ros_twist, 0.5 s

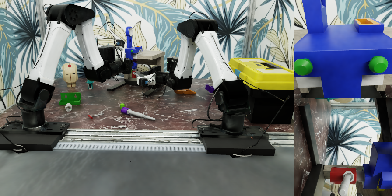R 459 -5 86, 53 85 -2, 1 3 100, 22. L 458 56 148, 92 -39 2, -39 -92 0, 26. Camera -658 -73 354, 95 4 -32, 4 -100 0

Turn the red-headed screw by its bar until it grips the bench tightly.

right_twist: {linear: {x: -0.016, y: 0.020, z: -0.001}, angular: {x: 0.00, y: 0.00, z: 0.00}}
right_gripper: {position: 0.022}
left_twist: {linear: {x: 0.000, y: -0.001, z: 0.000}, angular: {x: 0.00, y: 0.00, z: 0.00}}
left_gripper: {position: 0.000}
